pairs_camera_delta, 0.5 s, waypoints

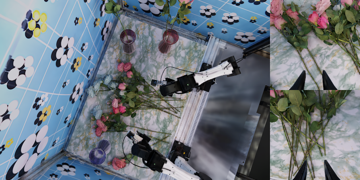R 167 -11 1030, -38 6 92, 22 -96 16, 29. L 9 277 1021, -38 -38 84, 67 -74 -3, 29. Camera 1210, 0 -6 -100

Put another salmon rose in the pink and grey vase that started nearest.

R: position x=-24 y=+27 z=+28 rotation rx=+0.9 ry=+14.0 rz=+20.6 grip=-5 | L: position x=+41 y=+4 z=-24 rotation rx=+8.7 ry=-6.8 rz=+23.4 grip=+1
